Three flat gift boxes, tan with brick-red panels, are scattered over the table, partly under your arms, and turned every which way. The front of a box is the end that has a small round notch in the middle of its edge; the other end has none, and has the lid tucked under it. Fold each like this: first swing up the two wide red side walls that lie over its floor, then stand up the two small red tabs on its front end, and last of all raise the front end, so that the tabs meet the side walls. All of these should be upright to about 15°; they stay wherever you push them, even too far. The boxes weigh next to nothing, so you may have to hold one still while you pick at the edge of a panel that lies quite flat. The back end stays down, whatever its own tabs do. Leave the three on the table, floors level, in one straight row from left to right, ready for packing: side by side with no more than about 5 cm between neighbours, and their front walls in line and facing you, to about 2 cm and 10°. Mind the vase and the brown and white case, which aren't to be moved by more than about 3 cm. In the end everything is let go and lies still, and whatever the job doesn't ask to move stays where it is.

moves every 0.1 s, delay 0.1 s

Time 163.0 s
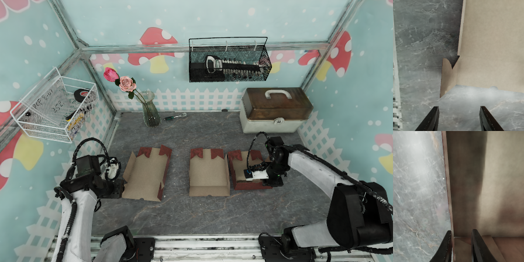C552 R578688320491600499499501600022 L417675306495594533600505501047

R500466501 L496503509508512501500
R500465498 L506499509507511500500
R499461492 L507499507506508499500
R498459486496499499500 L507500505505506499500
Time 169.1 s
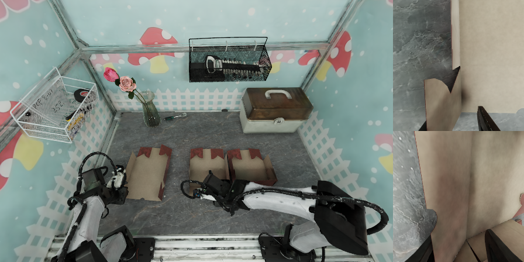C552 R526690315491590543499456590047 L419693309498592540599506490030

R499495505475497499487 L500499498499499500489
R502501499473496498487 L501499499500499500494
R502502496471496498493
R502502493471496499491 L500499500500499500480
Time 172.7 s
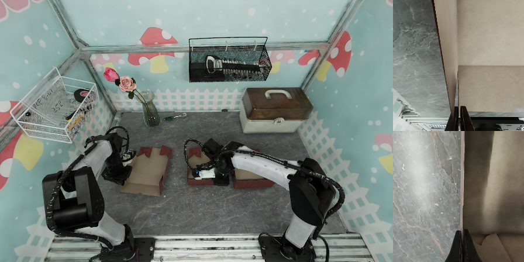C552 R524687320490599501498499600001 L419685315493597479599505487002

R503504497
R503504497
R503504497
R503501497
R503497497
R504496494 L500500501501501500519
R505494491 L500500501501501500519
R506495488 L500500501501500500514
R507495486
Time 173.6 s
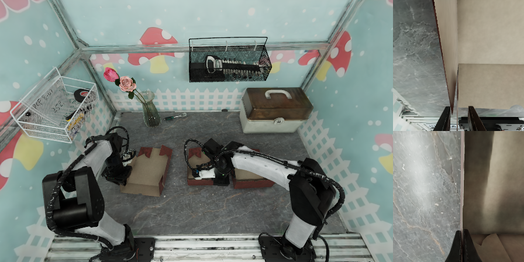C552 R525686320490599500498499600001 L419685315493597479599505487019

R505495488 L499488491
R504496491 L498477482
R503496494 L499477481
R503496494 L501479483504500498500
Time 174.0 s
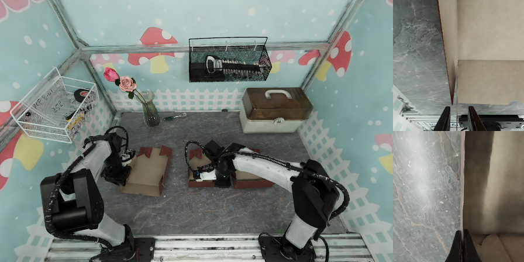C552 R525686318490599500498500600001 L419682314492598480599505488019

R503497494 L504485486506500495500
R503497494 L506488488509499493500
R502497495 L509490487510498492500
R502497497500500499522 L515494491511504491500
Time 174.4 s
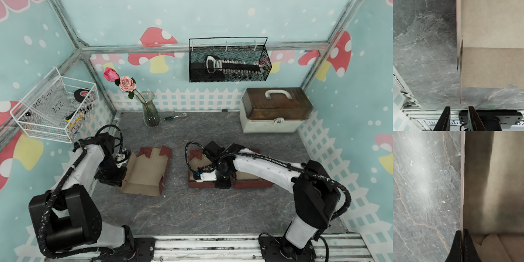C552 R526686317490600500499500600001 L419676311494599487599505489019

R502497499501500499522 L519498495511510491500
R500495502502500500519 L522502498512515491500
R496492508504500502500 L523502501513517491500
R494477510504500503500 L523502502513517492500
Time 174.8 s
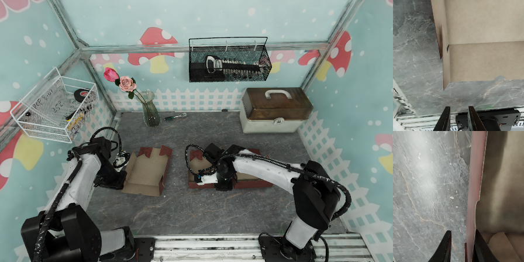C552 R528687314494600496498504600026 L423675308501600498598499481019

R494462510505500503500 L523501504514517492500
R492457512505500504500 L519501504512514493500
R495452511506500504500 L519501504512514493500
R500452508504500503500 L520501505512515493500
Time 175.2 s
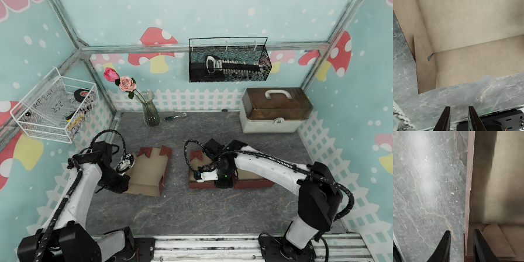C552 R527679315493600496498503600026 L427675308505600506595497469019

R501460507503500502500 L518501504510513494500
R515468506503504501500 L513500504509525497500
R529477504503507501500 L509501504509537501500
R539480503503509501500 L507501503509547503500
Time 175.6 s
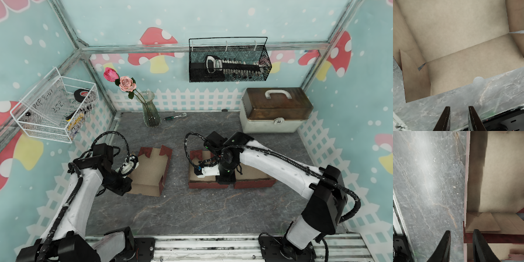C552 R530668314492600497500503600026 L430675308509599512586498449019

R544484504504511501508 L507501502509552504500
R543488504504510501508 L506501502509555505500
R542491504504510501500 L506501502509556505500
R542493505504510501500 L506501502509557505500
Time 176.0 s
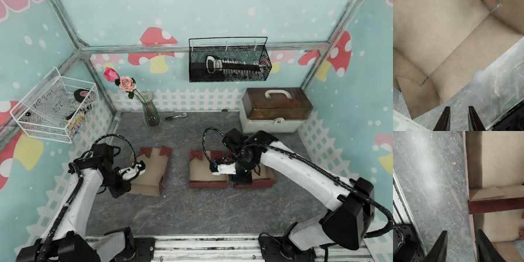C552 R545664312492600498513503599033 L431676308509599512552506415019

R542493505504509501500 L506501502509558506500
R541494505504509501500 L506501502509558506500
R541495505504508501507 L505505502511542504528
R542496504504508501507 L502509503512526501528
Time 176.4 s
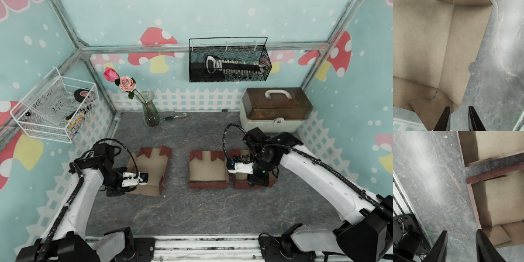C552 R559663311492600499525503597036 L431676309509599513502513401033

R542496504504508501500 L502512503513514499514
R542496504503508500500 L501512507514508497528
R541497504503507500500 L501512509515505497528
R539498503503506500500 L502511510515504496514
